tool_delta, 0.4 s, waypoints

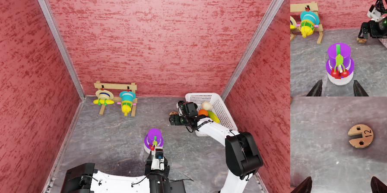R 214 783 551, -26 77 58, 96 18 19, 78. L 60 679 277, 2 28 96, 100 4 -3, 40. Camera 888, 1 72 69, 100 -2 0

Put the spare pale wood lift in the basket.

R541522552449494546499 L500500500500500500501
